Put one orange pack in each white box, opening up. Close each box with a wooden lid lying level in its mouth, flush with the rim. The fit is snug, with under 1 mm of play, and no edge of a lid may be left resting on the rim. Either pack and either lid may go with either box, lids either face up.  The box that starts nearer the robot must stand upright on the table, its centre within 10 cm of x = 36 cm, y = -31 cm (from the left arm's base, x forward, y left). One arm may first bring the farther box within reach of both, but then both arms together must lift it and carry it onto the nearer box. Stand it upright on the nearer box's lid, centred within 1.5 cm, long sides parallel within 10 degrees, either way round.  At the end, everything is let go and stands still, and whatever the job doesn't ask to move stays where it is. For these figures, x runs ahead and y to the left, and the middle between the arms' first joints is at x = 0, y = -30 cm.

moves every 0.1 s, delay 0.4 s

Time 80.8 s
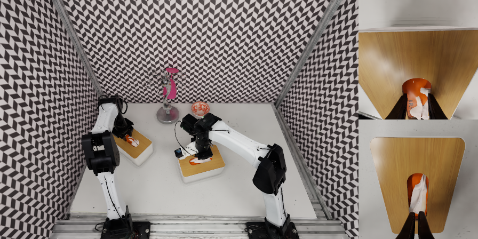C551 R520690345499600502474498596007 L428700379509600498562496578028

R498511498497500498500 L495503499499500502509
R498508498 L495503499499500502509
R498502498 L495503499499500502509
L495503499499500502509
L495503499499500502509
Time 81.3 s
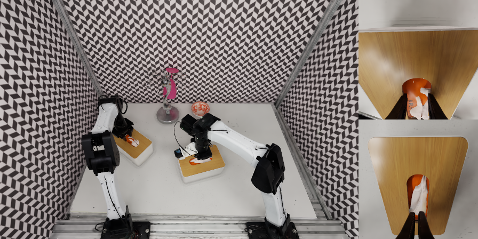C551 R520692345500600500474500597007 L428700379509600498562496578028

L495503499499500502509
L495503499499500502509
L495503499499500502509
L495503499499500502496
L495503499
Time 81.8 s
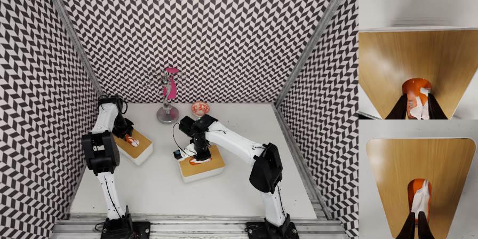C551 R519693345501600499474502597007 L428700379509600498562496578028

L495503499
L497500499
L498497499
L499497499
L499497499
L499497499
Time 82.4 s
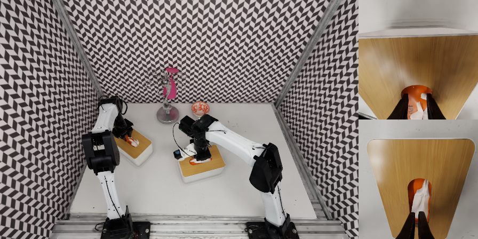C551 R519693345501600499474502597007 L427702379508600497562497578024

L500497500
L500497500
L500498500
L501498500
L501498500
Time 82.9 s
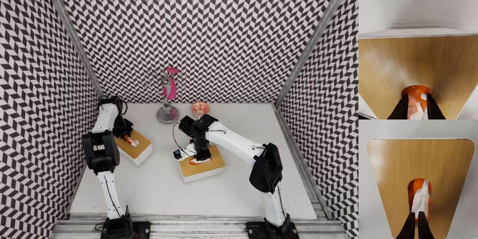C551 R519693345501600499474502597007 L427702379507600497563498578024

L501498500
L501498499
L501498499
L501498500
L501498500
L501498501
L501498501
L501498501
L501498501
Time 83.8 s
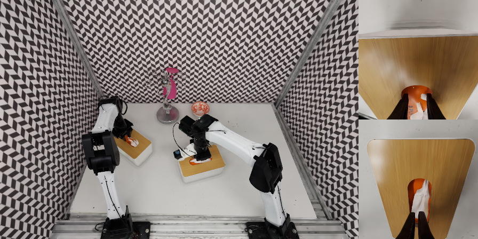C551 R519693345501600499474502597007 L427702379507600497563498578024

L501498501
L500498501
L500498501
L500498501
L500498501
L500498501
L500498501
L500498501
L500498501
L500491501
L500484501
L501479500
L501479499
L501479497
L500500500500500500500
L500500500
L501507498
L500503501
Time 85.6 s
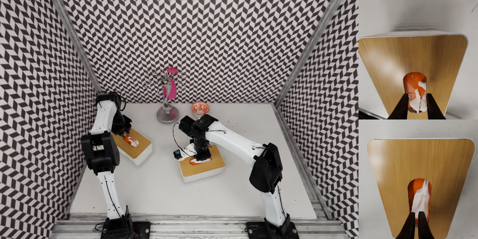C551 R519693345501600499474502597007 L426694380506600500563496578024

L500505502
L501506502
L501506502
L500506502
L501506502
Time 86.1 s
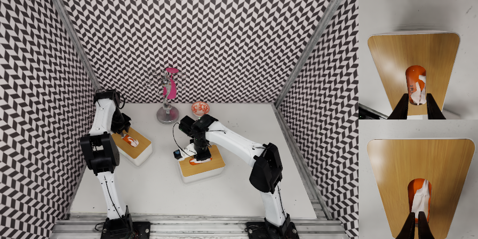C551 R519693345501600499474502597007 L426691379505600500563496578024

L501506502
L501505501
L501505501
L501505500
L501504500
L501497499501501500540
L502492497501502500540
L500491500504513499532
L497491502508523499512
L493492506511533498506
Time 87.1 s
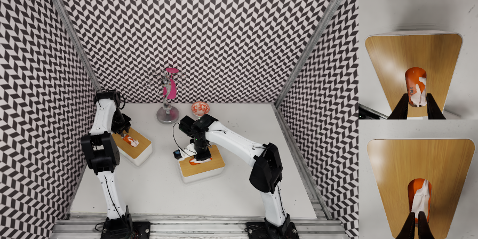C551 R519693345501600499474502597007 L426693380505600499563497578034

L490492507514539498500
L490490510517543498500
L492488512518546498500
L493487514519547498500
L494487514519548497500
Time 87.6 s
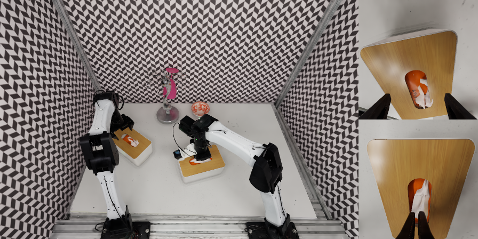C551 R519693345501600499474501597007 L425694380508600501577494564075

L494488514519548497500
L494489515520548497500
L494492517520549497500
L495497517518549496500
L497503515516547496500
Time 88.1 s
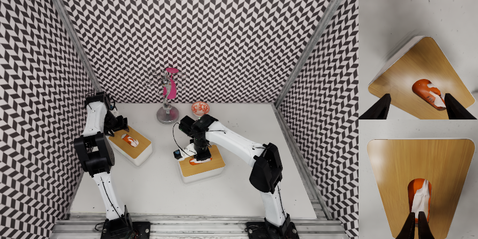C551 R519693345501600499474501597007 L420694382516598510597482517075

L499506510514544496500
L503512504510533496500
L506516502508522496500
L507517501506513497500
L506518502504508497500
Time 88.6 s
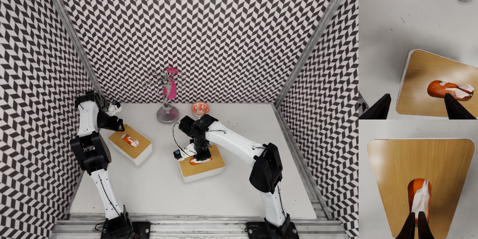C551 R519693345501600499474501597007 L414693388527595517590481461075

L504513505505504498500
L503510507506503498500
L504508505505502498500
L504501505505501498500
L502498504505501499500
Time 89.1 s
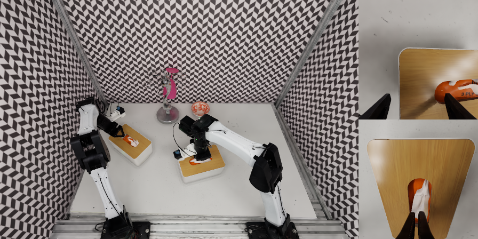C551 R519693345501600499474501597007 L414701387533593513579480442075

L501497503504501500500
L501496503504501500500
L501495502503501500500
L501495501503501500500
L500495501
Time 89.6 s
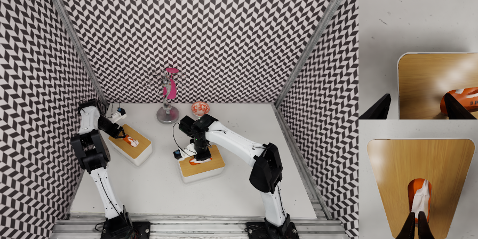C551 R519693345501600499474501597007 L415704388535592515578480440075

L500495501
L500495501
L500495500
L500496500
L500496500
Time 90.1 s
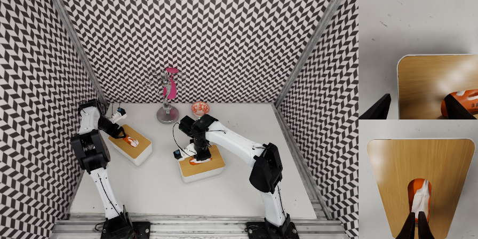C551 R519693345501600499474501597007 L415704388535592516577481440075

L500497500
hold
hold
hold
L501499500500500500494
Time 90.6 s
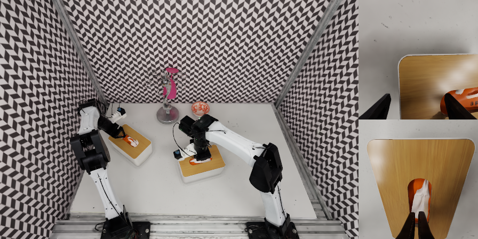C551 R519693345501600499474501597007 L415704388535592517577482439075

L501499500500500500494
L501499500500500500488
L501499500500500500488
L501500500500500500488
L500500501500500500488
L499500502500500501488
L499501502500500501488
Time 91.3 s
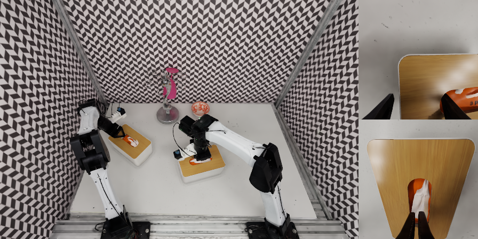C551 R519693345501600499474501597007 L415703388535592517577482439063

L499500502500500501494
L499501501500500501494
R490497500501510504511 L504498489501494502494
R480493499502520508511 L508495476502488503504
R470490499503528511513 L512495465502483504500
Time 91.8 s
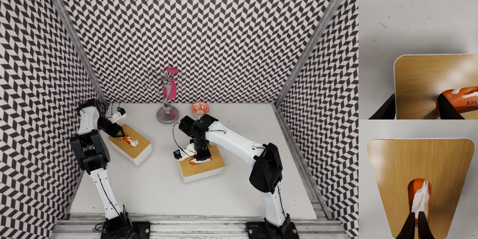C551 R519693345501600499474501597007 L415703388536592517577481439055

R464488498504533514508 L512494464503481504500
R462487499504535516512 L513495469503480502500
R462488500504537517508 L514497472504479501500
R463488502504537517511 L515499471503479499500
R463490502503538517507 L516500469502478498500
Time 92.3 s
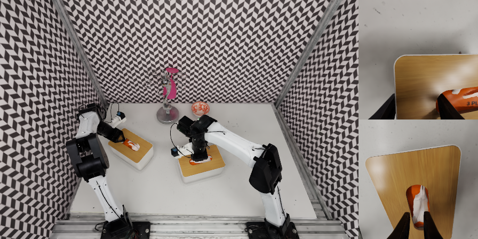C551 R515692344497600501490499600022 L418702378531593519584483448055

R464494502503538517512 L516500469502479498500
R464496503503538517508 L516500469502479498500
R465498504504539516512 L517501468502479498500
R464498506505539516508 L516502468502478497500
R465500508506539516512 L516503467502478497500
